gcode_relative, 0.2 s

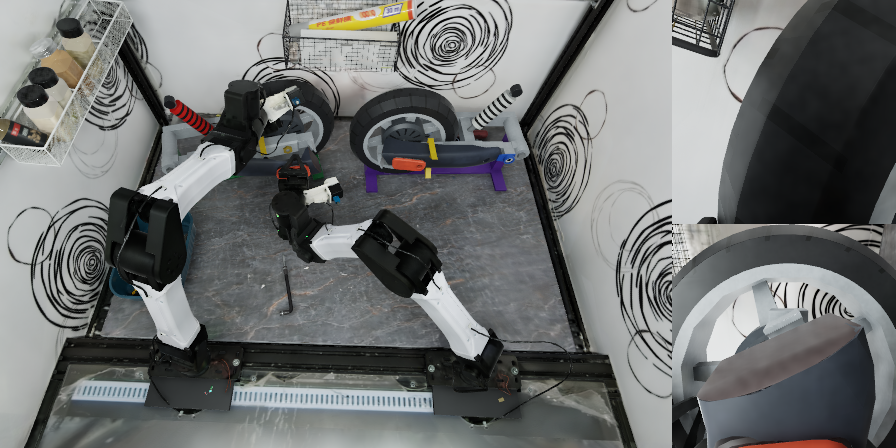R 444 105 150, 100 1 0, 0 1 -100, 56. L 560 183 259, 94 -3 -33, -32 -38 -87, 61. Camera -130 -11 886, 49 2 -87, 3 -100 0

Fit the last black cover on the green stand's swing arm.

T1 G91 G1 X0.2 Y7.8 Z-0.7 A-0.1 B0.1 C0.1 S15.0
T2 G91 G1 X0.0 Y0.0 Z0.0 A0.0 B0.0 C0.0 S20.6
